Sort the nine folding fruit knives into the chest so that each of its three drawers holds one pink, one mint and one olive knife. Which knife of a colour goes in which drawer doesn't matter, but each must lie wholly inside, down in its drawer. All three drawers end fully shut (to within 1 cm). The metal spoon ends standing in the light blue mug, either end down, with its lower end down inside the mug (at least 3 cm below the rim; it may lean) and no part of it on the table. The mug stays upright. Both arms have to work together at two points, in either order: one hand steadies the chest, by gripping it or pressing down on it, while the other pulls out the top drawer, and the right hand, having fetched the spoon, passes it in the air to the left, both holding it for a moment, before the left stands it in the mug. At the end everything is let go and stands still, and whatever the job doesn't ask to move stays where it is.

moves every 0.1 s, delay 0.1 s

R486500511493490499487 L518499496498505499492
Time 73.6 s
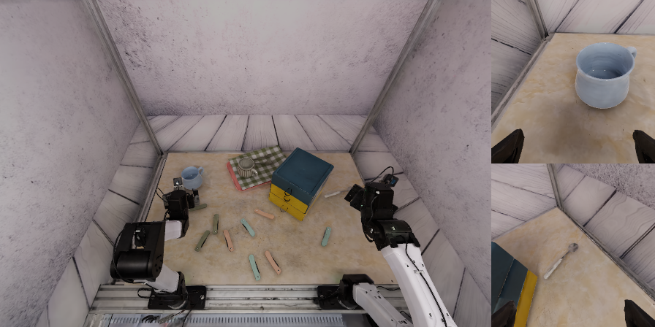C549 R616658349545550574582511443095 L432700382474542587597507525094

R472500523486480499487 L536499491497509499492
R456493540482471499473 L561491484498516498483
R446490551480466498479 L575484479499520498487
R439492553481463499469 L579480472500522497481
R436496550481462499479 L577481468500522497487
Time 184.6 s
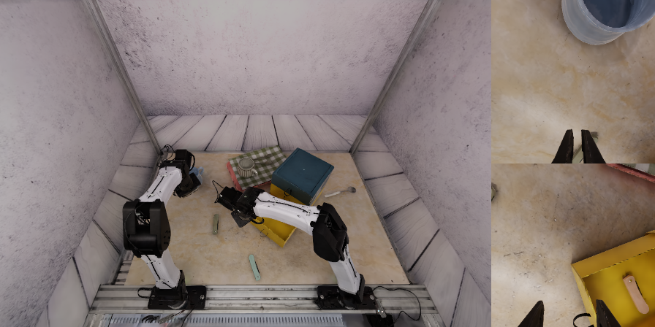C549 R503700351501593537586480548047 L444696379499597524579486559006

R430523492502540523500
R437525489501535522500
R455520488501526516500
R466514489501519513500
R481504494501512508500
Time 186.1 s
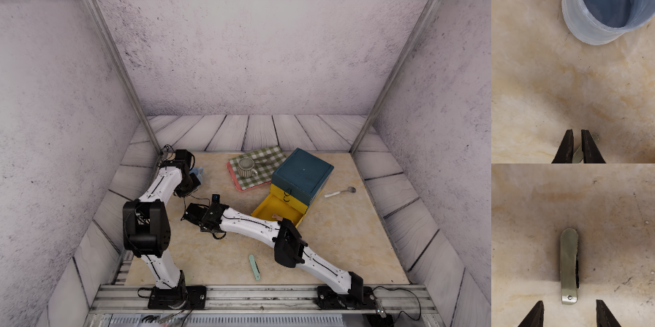C549 R473711347491590542600509501047 L444696379499597524579486559006

hold
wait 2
R494513508500500502500
R488527515501499503500
R490537518500500502500
R495539517499500500500
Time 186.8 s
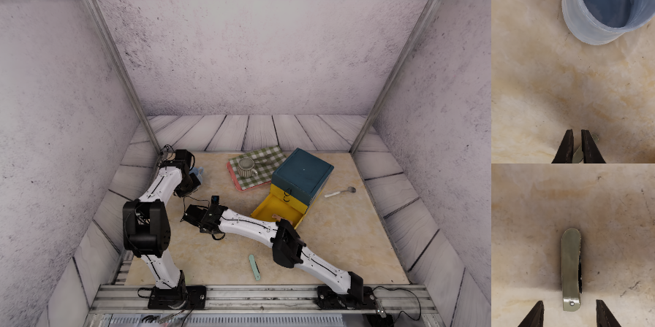C549 R471716348491590542600509502047 L444696379499597524579486559006

R497526515500500502500
R495511512501500504500
R500500500500500500500
R500500500
R501500497
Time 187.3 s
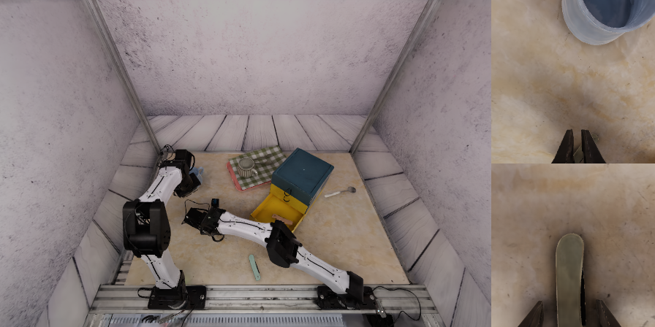C549 R471724350493590542600507501047 L444696379499597524579486559006

hold
R502501500
R502502500
R502502500
R502502500
R502502500
R501502505499500501500
R500503511499499503500
R497504509499499504500
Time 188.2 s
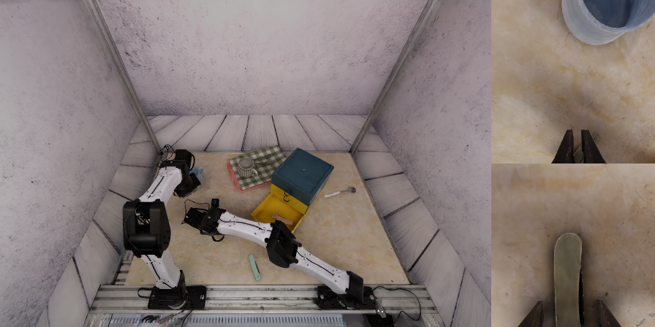C549 R471724350494591542600506501047 L444696379499597524579486559006

R496505509500499504500
R497507508499500504500
R498509506499500503500
R500511505
R500514505
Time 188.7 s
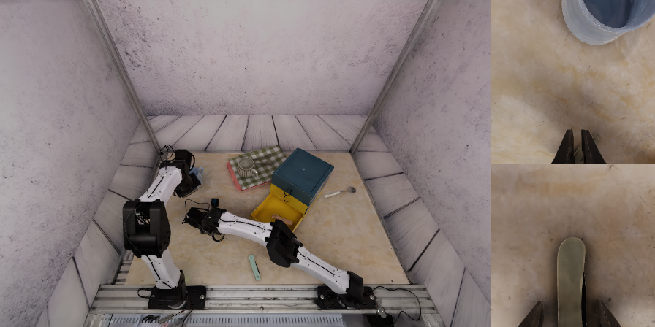C549 R471724351492590544600508502047 L444696379499597524579486559006

R501514504497500501460
R501514504497500501460
R500513503497500501473
R501513501497499500479
R501513501497499500479
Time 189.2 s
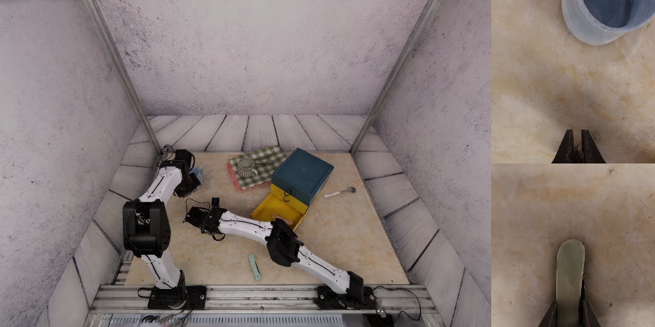C549 R471724352491589544600509502023 L444696379499597524579486559006

R501513501497499500479
R501496501
R501480501498500501490
R502461500499500504490
R503443499501500506490
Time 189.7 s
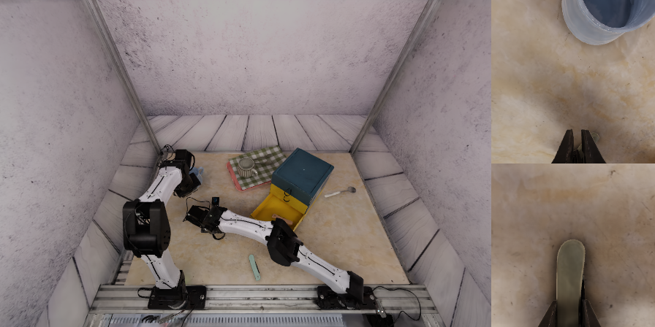C549 R471723352491590542600509502023 L444696379499597524579486559006

R500435499503500508490
R497426500505500511490
R495434501505500510490
R496448501504500508490
R497463500503500506490
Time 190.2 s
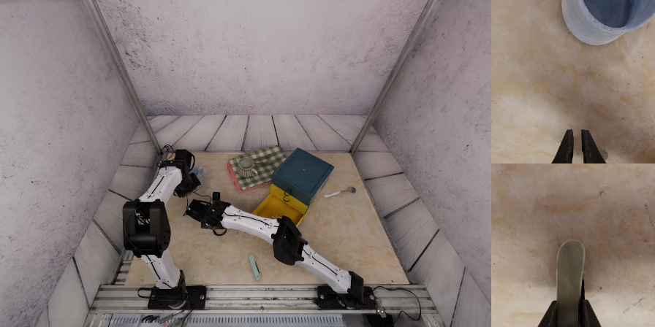C549 R471713352488590543599513501023 L444696379499597524579486559006

R498468500503500505490
R497468500503500505490
R497468500503500505490
R497469500503500505490
R496472501503500505490
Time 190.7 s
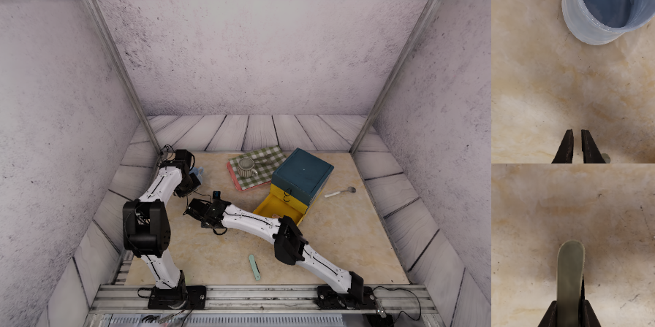C549 R472711352487589543599513501023 L444696379499597524579486559006

R496479501502500504490
R497491502
R500503500
R502509499
R502511499
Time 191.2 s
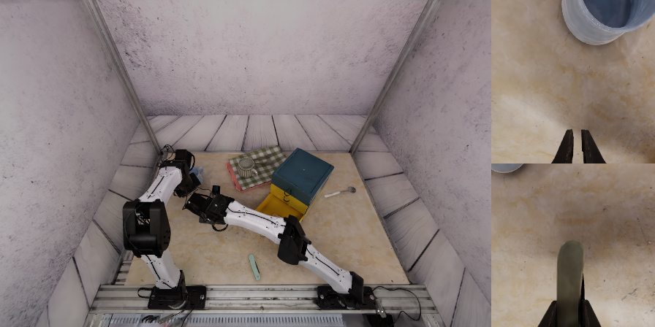C549 R470702353482587545598519502023 L444696379499597524579486559006

R502511500
R502511500
R502510500
R501510499
R501510499
R501509500
R501508500
R500506501
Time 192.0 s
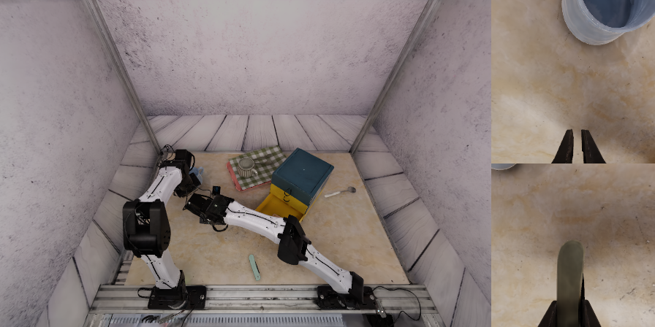C549 R471703353483588545598518502023 L444696379499597524579486559006

R500504500
hold
R499498501
R498496501
R498496501
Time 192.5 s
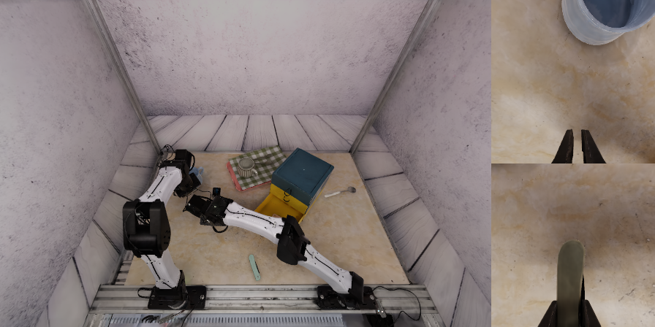C549 R471705352485588544599516502023 L444696379499597524579486559006

R498496501
R506488511503487499490
R514480520504475496490
R538470526505467493490
R553450535505464495490
R565443529507462497490
R566445522508460499490
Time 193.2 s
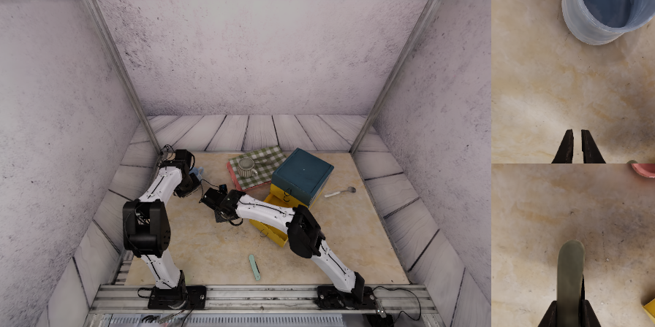C549 R488706359487591539596501527023 L444696379499597524579486559006

R567463505509459497490
R566477496509458496490
R563489488509461497490
R560493487510465499490
R542503491511473503490
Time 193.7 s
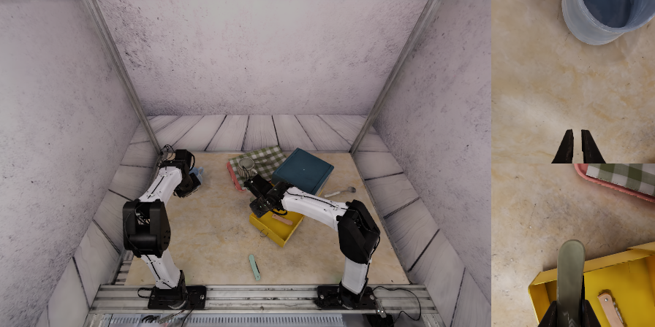C549 R523699360482591537577490563023 L444696379499597524579486559006

R525512496511481505490
R505528499508487506490
R495538500505491506490
R494536499502493505490
R496535496499495504490
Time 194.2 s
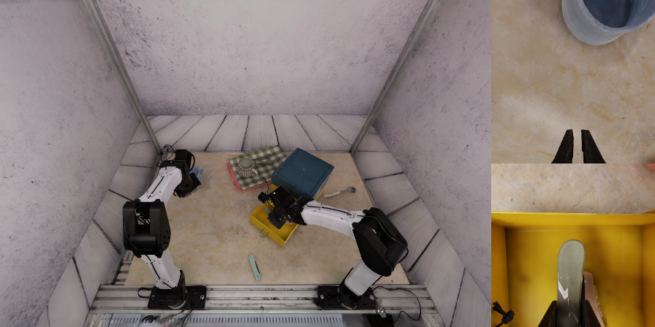C549 R537714356479590538565484574023 L444696379499597524579486559006

R496523497499496504490
R494512499500497505490
R492502501501498506490
R493499501500498506490
R494500498499498505490
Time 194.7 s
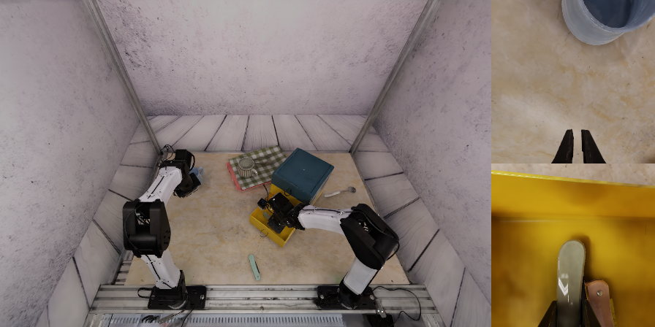C549 R537720356479590538564484575023 L444696379499597524579486559006

R496501497499498504490
R496501496499498504490
R496501496498498503490
R497500497498498503490
R497498499
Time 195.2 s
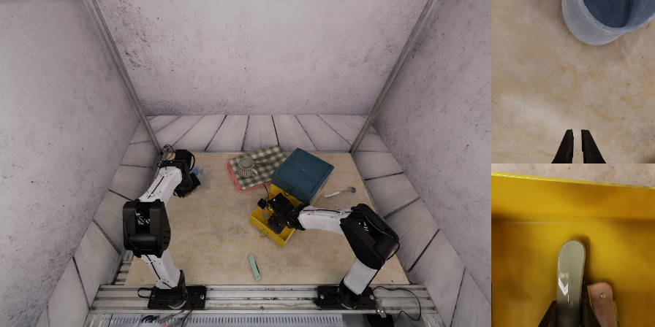C549 R536721355476590537564486576023 L444696379499597524579486559006

R498498500
R499498500
hold
hold
hold
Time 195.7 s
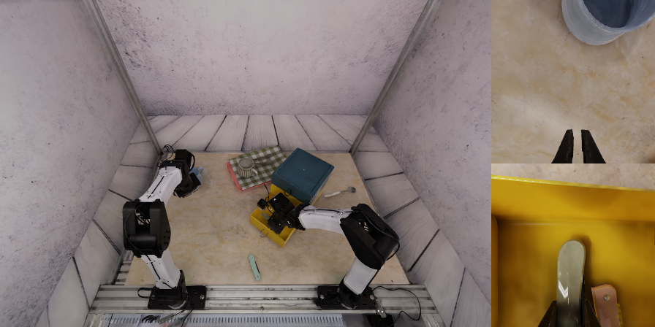C549 R536721355474590536563488577023 L444696379499597524579486559006

hold
hold
R500499500501500500514
R500499500501500500508
R500499500501500500506
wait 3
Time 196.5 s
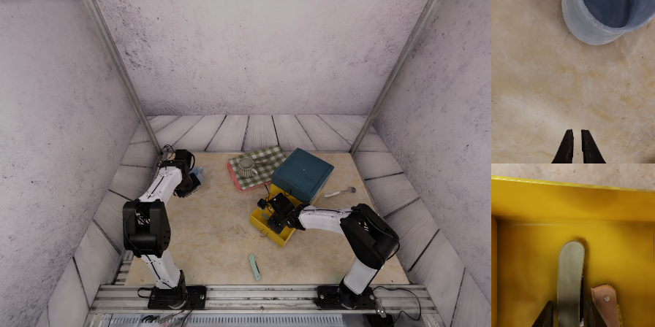C549 R536721355474590536563487577030 L444696379499597524579486559006

hold
R505486494497500497500
R510474488493500494500
R506454489494502496500
R500440493496505500500
R490446480493512504512
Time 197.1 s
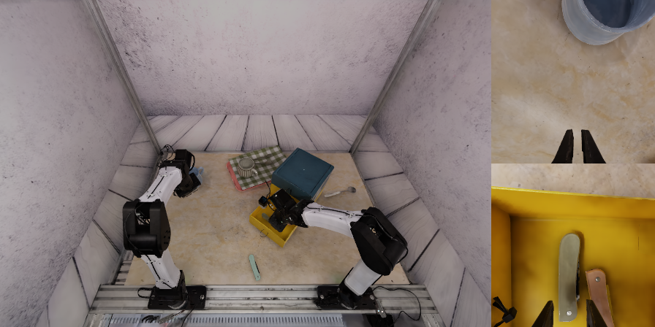C549 R537711354475591535563488576030 L444696379499597524579486559006

R482459464487519506512
R472483442479526505512
R467497431474532503506
R468510427473537498500
R470519429474539494500
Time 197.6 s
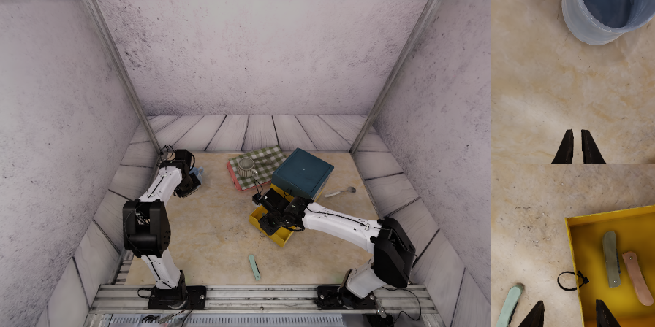C549 R524696338472592526577505563047 L444696379499597524579486559006

R478532437478535488500
R485537444483529484500
R493534460489521484500
R498529472493515486500
R503517487497510490500
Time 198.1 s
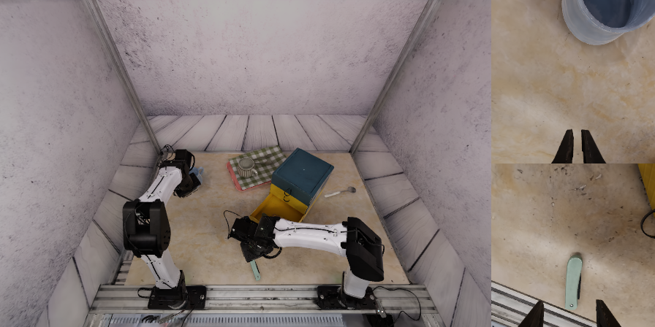C549 R512706314487599510592508538047 L444696379499597524579486559006

R505509495499507493500
R504504500500505495500
R504503501500503495500
R503503501501502495500
R503503501501502495500
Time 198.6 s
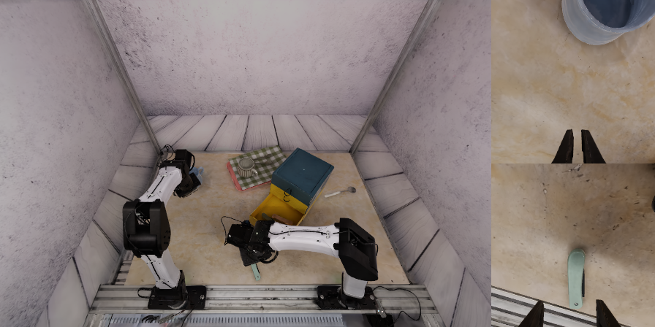C549 R512709312491599508595506531047 L444696379499597524579486559006

R504504500500501495500
R504505499500501496500
R504503498
hold
hold
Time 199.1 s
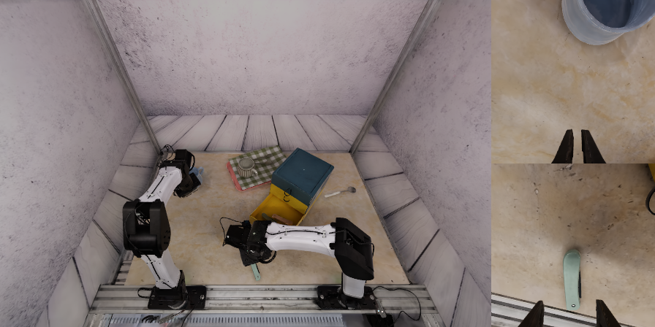C549 R513710312495600509595502530047 L444696379499597524579486559006

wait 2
R494513502500499502500
R489525503501498504500
R494534502500498502500
R502537499499499499500
R502528500
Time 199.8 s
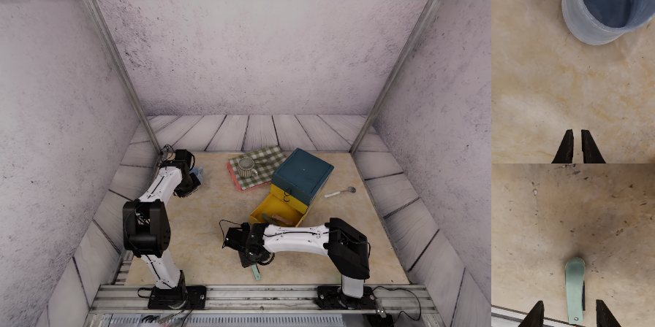C549 R512717312496600509595501530047 L444696379499597524579486559006

R498518501
R498513502
R501513501
R503514500
R503514500
